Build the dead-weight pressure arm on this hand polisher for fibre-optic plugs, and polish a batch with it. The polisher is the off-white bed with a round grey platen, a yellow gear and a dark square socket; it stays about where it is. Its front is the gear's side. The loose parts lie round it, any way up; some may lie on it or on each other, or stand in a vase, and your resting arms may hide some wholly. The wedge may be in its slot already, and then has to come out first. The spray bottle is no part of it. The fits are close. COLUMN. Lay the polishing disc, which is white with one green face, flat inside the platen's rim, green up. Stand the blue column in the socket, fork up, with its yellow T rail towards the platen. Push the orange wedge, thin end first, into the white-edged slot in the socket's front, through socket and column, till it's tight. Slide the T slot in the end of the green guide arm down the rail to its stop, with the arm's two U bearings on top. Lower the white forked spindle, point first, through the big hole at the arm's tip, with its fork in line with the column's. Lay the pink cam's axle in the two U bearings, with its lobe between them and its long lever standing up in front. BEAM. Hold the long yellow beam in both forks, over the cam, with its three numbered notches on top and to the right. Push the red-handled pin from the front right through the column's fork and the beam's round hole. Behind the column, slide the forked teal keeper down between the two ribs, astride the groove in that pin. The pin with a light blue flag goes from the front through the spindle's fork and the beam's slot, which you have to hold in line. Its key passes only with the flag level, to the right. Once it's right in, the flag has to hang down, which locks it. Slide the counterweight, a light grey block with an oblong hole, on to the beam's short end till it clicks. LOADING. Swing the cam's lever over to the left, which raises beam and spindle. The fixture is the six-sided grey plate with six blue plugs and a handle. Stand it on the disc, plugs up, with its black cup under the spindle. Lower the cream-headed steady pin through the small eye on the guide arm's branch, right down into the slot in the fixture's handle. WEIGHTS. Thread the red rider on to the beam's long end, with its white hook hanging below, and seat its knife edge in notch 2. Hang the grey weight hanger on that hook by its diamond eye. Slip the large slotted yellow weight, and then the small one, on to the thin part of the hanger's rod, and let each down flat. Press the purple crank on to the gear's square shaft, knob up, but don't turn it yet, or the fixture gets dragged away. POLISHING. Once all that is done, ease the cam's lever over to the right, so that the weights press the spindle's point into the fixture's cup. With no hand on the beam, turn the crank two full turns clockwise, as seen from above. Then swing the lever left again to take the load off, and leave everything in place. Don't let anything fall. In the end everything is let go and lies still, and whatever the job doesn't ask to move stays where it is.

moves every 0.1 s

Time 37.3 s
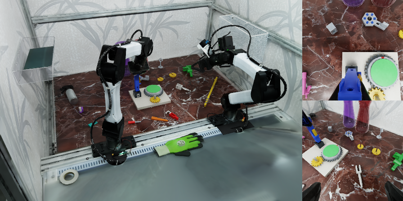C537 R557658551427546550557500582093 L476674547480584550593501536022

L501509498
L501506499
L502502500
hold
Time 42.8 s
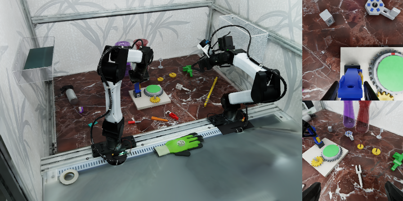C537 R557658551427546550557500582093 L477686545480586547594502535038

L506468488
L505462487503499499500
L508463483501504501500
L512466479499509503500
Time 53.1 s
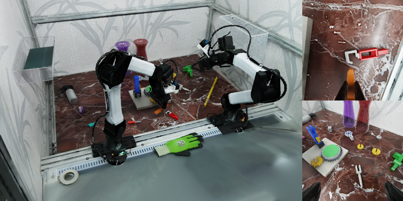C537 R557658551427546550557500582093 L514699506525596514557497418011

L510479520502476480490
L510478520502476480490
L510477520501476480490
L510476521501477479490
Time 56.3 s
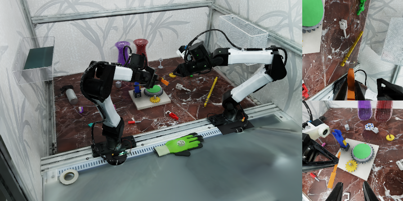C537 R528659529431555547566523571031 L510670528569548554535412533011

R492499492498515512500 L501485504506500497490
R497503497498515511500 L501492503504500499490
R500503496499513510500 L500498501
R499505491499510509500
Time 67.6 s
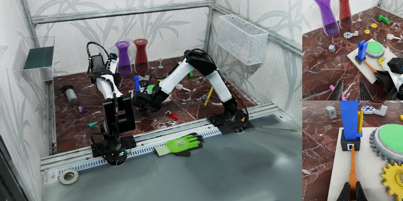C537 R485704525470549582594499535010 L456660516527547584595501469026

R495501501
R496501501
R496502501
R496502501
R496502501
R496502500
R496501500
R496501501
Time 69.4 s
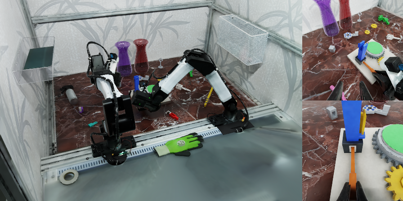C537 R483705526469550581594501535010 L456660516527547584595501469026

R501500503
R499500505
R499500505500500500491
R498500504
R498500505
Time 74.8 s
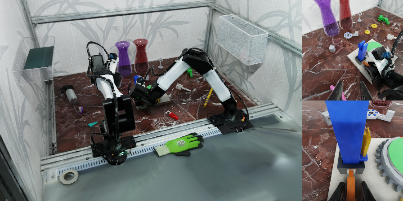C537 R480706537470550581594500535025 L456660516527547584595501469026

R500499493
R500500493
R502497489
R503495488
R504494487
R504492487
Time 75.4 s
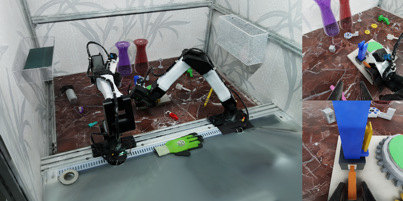C537 R480706535470551580593499536025 L456660516527547584595501469026

R505489488
R505487490
R506485490
R506484490
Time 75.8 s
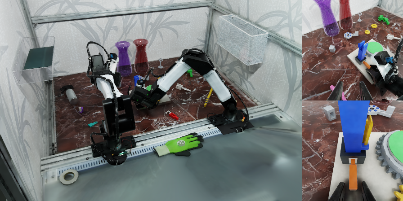C537 R481707533470552580593499536025 L456660516527547584595501469026

R505484492
R504484495
R503484497502500502500
R503484497502500502500
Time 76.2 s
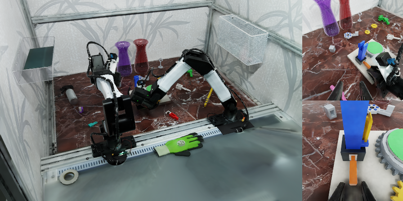C537 R481707532470552580593498536025 L456660516527547584595501469026

R503484497502500502500
R503484497502500502500
R503487498
R504493500
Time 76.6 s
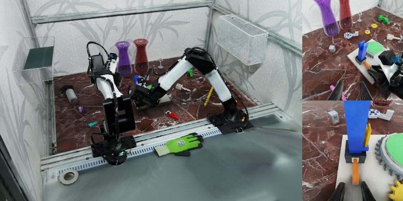C537 R480702531468551580593501537025 L456660516527547584595501469026

R505500501
R504503501
R502502501
hold
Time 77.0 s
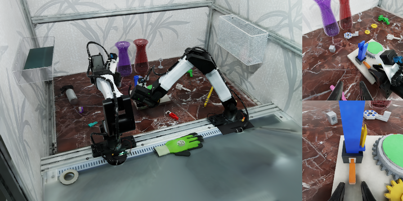C537 R482702531469550581593499536025 L456660516527547584595501469026

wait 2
R506493499499501500500
R513484498
R524473513498503501500
R530463529497504502500
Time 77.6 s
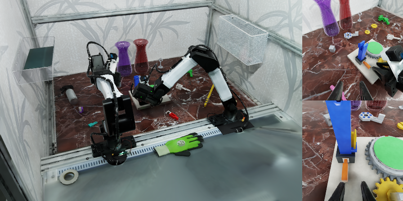C537 R485699531470551581593498536025 L456660516527547584595501469026

R531466536496504502530
R530474539496503501530
R527483532495501499516
R524488525495499498500
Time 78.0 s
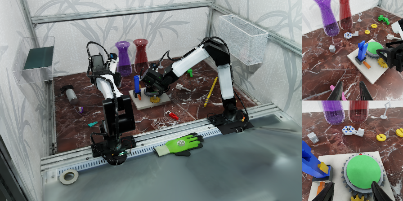C537 R498687544475551582596502528055 L456660516527547584595501469026

R523486524495499500500
R525486524496499500500
R527488525496499501500
R526490526497498501500
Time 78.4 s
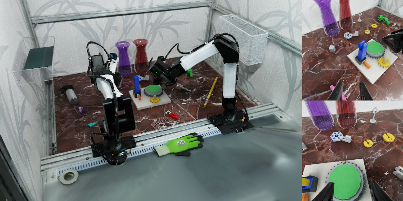C537 R507682552477552582597503525055 L456660516527547584595501469026

R525492526497498502500
R522495528498498503500
R520497530499498504500
R518500530499497504500
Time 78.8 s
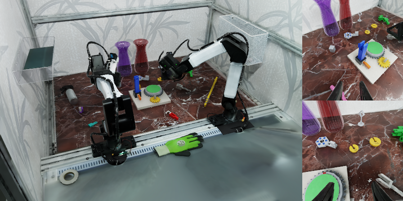C537 R520681562481554582598503521055 L456660516527547584595501469026

R516503532500497505500
R513504533502496506500
R511505534503496506500
R509507534504496506500
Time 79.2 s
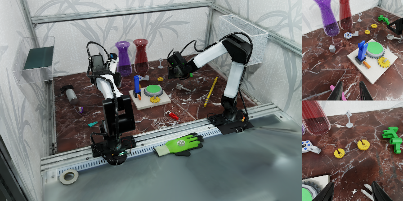C537 R530685572484554583598503518055 L456660516527547584595501469026

R507506535505495507500
R506509536506495507500
R507514536506495505500
R508517535507495504500
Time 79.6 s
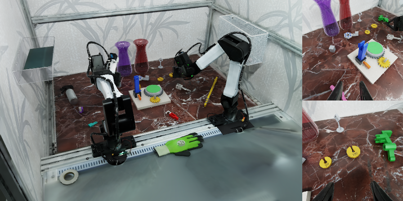C537 R538690583485550585599504515055 L456660516527547584595501469026

R508515534508494504500
R511512532509494504500
R514509531511495504500
R514507529511495504500
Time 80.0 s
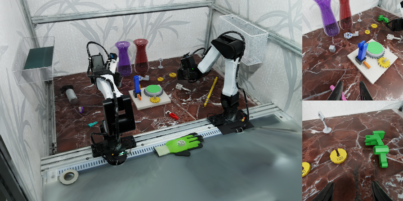C537 R547698591486547587599503514055 L456660516527547584595501469026

R517506527512495504500
R518503525513494503500
R517500522513494503500
R508496517511494503500
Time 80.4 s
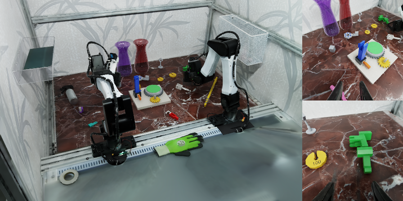C537 R557703597488542590599501513055 L456660516527547584595501469026

R502493517511494503500
R499494517510494502500
R501498517508495501500
R501498516507495501500
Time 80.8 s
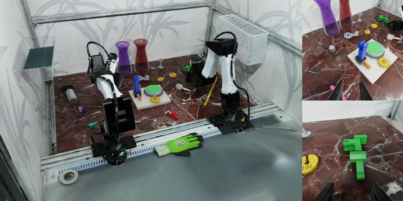C537 R560704600488537592599500513055 L456660516527547584595501469026

R499495516507495502500
R497494515507495502500
R496494515506495502500
R496494515506495502500
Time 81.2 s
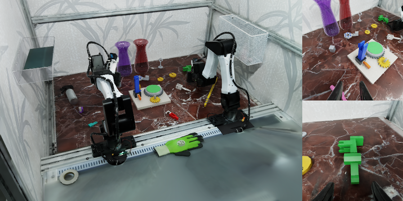C537 R562705603488536593599499513055 L456660516527547584595501469026

R497495515506496502500
R496495513506496502500
R494495510505495502500
R493494508505495502500
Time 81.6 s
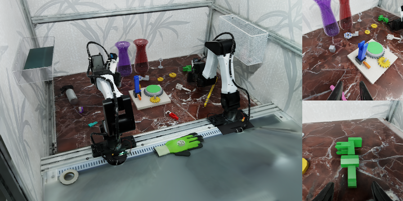C537 R563705604488534593599499513055 L456660516527547584595501469026

R493493508505496502500
R494494508504496502500
R494495508504496502500
R495496506503496502500
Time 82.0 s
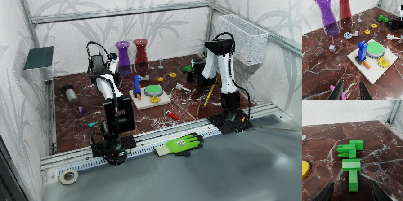C537 R562705605487533594599499515055 L456660516527547584595501469026

R496496503502497501500
R497497501
R498498501
hold
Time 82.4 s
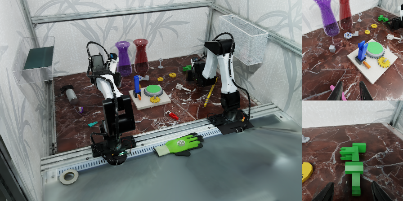C537 R561704606483531594598500517055 L456660516527547584595501469026

hold
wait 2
R500503505
R499504511
R499506515
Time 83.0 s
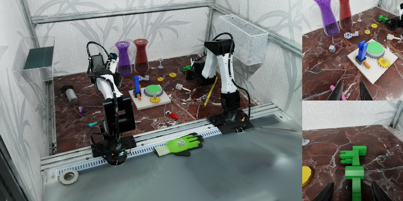C537 R560703609484529594599500517055 L456660516527547584595501469026

R499509514
R500509507
R500510505497500499500
R500511505497500498500
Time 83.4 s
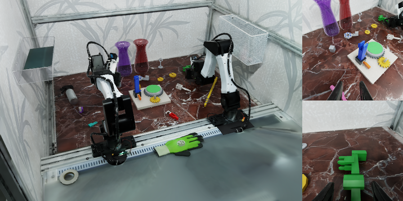C537 R560703612484528595599501517055 L456660516527547584595501469026

R500511507497500498500
R500512507497500498500
R500511504497500498500
R500511504497500498500
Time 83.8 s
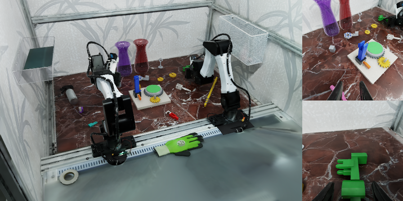C537 R560704615484527595599500516055 L456660516527547584595501469026

R500511504496500498500
R501510504496500499500
R501510502496500499500
R501511499496500499500
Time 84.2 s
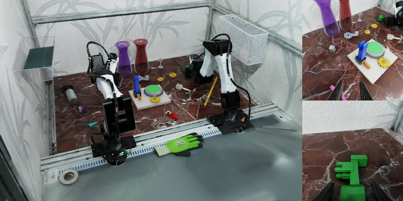C537 R560704617484527595599500516055 L456660516527547584595501469026

R501512498496500499500
R500510498497500499500
R500510498497500499460
R500508498497500499460
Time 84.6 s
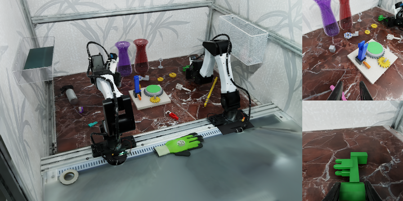C537 R560705617484529594599500516034 L456660516527547584595501469026

R500505499498500499463
R500504499498500499469
R500504499498500499469
R501504498498500499469
